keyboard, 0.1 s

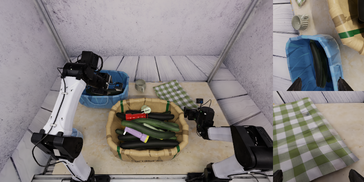R 377 723 474, 4 44 90, 100 1 -5, 88. L -148 486 456, 32 83 45, -21 53 -82, 48. Camera 803, 0 75 66, 100 1 0

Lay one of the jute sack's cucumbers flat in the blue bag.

L> d20 s19 k1 e1 x1
